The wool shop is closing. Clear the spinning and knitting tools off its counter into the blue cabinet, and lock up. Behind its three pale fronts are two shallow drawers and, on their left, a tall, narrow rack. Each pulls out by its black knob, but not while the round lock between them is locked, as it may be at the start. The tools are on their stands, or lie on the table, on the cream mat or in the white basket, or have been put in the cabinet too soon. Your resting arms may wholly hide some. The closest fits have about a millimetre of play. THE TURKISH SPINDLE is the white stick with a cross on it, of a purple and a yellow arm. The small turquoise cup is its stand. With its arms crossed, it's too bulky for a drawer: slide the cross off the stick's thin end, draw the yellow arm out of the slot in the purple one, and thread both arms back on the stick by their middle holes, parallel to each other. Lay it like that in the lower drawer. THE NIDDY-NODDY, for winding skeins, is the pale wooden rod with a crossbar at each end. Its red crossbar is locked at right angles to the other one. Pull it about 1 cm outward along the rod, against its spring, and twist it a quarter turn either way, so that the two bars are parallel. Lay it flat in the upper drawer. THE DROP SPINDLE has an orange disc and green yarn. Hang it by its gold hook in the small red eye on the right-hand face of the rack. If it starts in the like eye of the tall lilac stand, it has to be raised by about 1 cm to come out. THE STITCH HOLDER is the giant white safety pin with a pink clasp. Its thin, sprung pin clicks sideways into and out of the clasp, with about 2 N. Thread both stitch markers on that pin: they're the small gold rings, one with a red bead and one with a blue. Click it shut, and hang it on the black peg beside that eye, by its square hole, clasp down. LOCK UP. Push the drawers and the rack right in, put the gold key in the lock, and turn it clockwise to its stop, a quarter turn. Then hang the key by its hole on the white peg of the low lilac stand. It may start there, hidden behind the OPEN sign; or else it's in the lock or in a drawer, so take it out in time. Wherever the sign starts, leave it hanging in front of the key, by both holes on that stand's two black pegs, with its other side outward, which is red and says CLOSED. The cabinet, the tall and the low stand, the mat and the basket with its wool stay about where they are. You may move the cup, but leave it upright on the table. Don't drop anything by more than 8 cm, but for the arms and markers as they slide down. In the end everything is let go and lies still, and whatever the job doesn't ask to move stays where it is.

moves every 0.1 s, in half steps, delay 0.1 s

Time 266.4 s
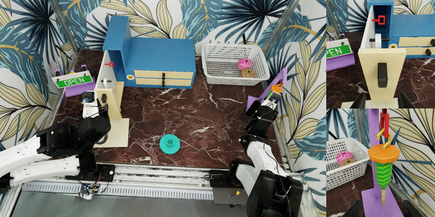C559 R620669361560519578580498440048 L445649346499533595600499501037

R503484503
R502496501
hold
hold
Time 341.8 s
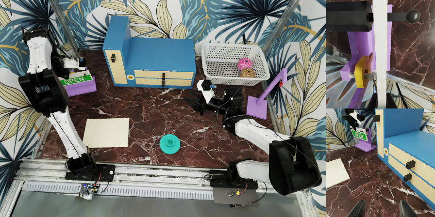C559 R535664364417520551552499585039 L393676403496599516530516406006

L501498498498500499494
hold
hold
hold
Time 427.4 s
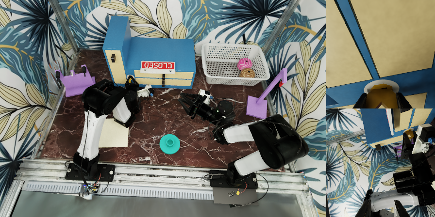C559 R526661361416496554484597482026 L467685412484497599479598499031

L500506496
L500506496
L500506496
L499506497501498494490
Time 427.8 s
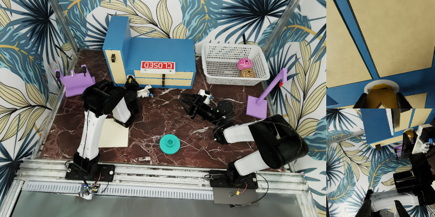C559 R526661361416496554484597482026 L467685412485497599478598500031

L496506498501498487490
L494504499503498477490
L496504500505498465490
L496504500506498461490
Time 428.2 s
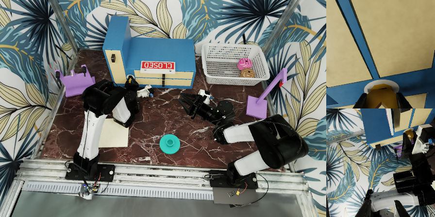C559 R526661361416496554484597482026 L467685412485497599481598500031

L496504500506498461490
L496504500506498466490
L497504501505498469490
L501502503505500474515
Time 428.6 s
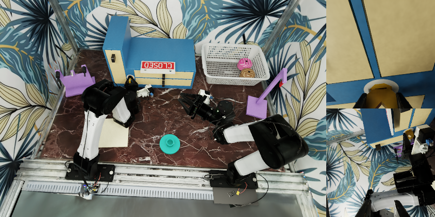C559 R526661361416496554484597482026 L467685411485497599488599501031

L504502502504502476515
L512504503502510477514
L516504503499518478500
L517502501497528477500
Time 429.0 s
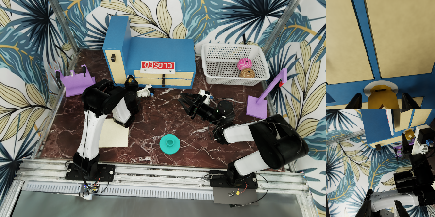C559 R526661361416496554484597482026 L469685411489498599489599501045

L513498501494534478500
L510490502493540475500
L512488503493544475500
L517492501491548476500
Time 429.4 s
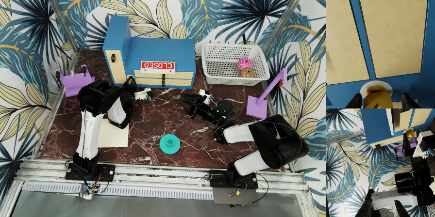C559 R526661361416496554484597482026 L469685410506500600490600501045

L520498500490550478500
L521498496490550478500
L521498496489550480500
L520498494487550479500
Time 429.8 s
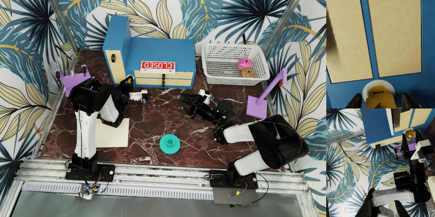C559 R526661361416496554484597482026 L469686410529501596491600501045

L518496493487552479500
L517496492487552481500
L518498493484552482500
L517498496486550483500
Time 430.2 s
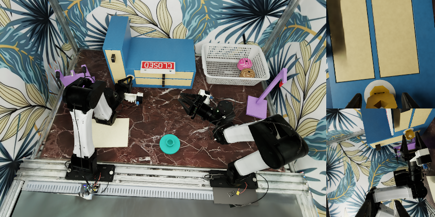C559 R526661361416496554484597482026 L469685408550500587493600504045

L515502500486548483500
L509512504483542484500
L504516511483536484500
L502516510480524485500
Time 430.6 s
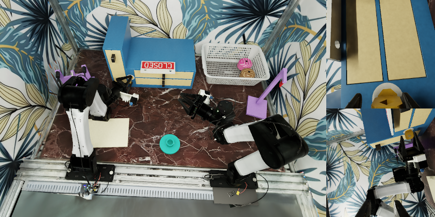C559 R526661361416496554484597482026 L470683407567496574495599509045

L500514511480518485500
L498514510479514484500
L496516514479508484500
L496514514476504485500
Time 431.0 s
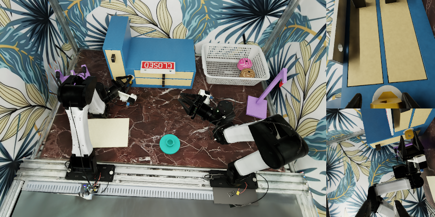C559 R526661361416496554484597482026 L470683407573495568496599511045

L497514512476500485500
L496514514476500485500
L494514513476498485500
L494514513478498486500
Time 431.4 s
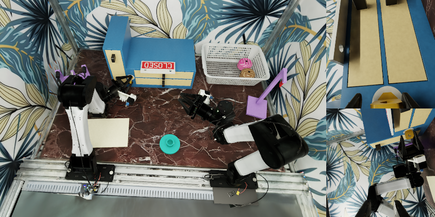C559 R526661361416496554484597482026 L470683408574495567498599510045

L496514509479498489500
L495514507482498492500
L497514503487498494500
L497510501491498496500
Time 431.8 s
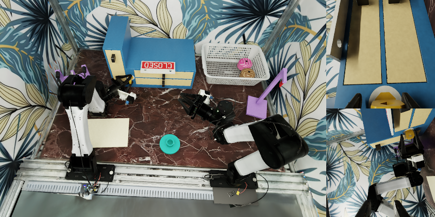C559 R526661361416496554484597482026 L470684409573496568502600503045

L497506501
L499506502
hold
hold
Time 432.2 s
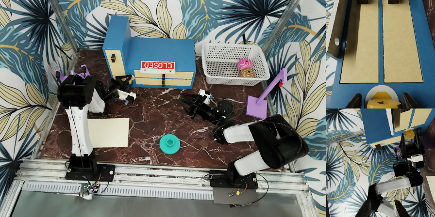C559 R526661361416496554484597482026 L469685409573497568504600500045

hold
hold
hold
L500498500502500501460
L500498500502500501460
